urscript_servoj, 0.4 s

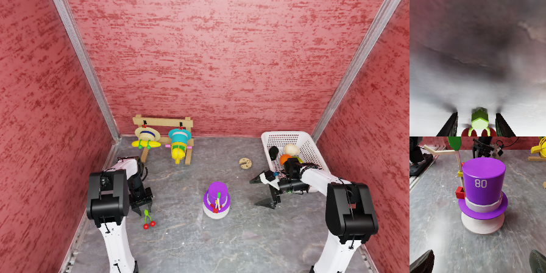R joints 1 110 71 -56 -70 -96, 322 -141 132, -4 93 -36, 100 5 1, 90. L joints 8 120 79 -70 7 -17, 287 323 16, -34 -16 -93, 43 -90 0, 34. Camera -97 72 888, 69 0 -72, 1 -100 2
servoj([0.0183, 1.9172, 1.2401, -0.9772, -1.2138, -1.6675]) # right
rq_move(3) # right
servoj([0.1373, 2.0916, 1.3796, -1.2238, 0.1228, -0.2895]) # left
rq_move(159) # left

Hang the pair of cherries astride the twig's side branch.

rq_move(0) # right
servoj([0.1363, 2.0916, 1.3786, -1.2209, 0.1228, -0.2897]) # left
rq_move(246) # left
